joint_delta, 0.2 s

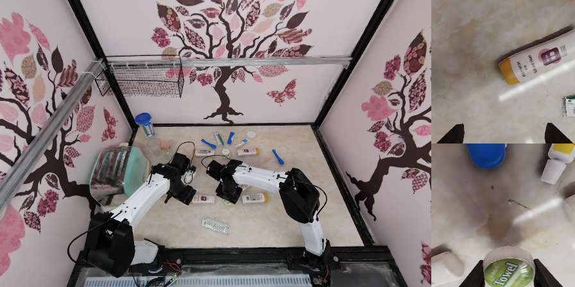R joints 52 120 92 -62 0 80, 240 12 38, -1 1 -100, -47 -88 0, 42. L joints -21 78 56 -59 2 7, 233 209 99, 15 -8 -99, -48 -88 0, 73. Camera -127 63 881, 64 0 -77, -1 -100 -1

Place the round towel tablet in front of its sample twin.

R503514468543500512485 L500500500500500500501
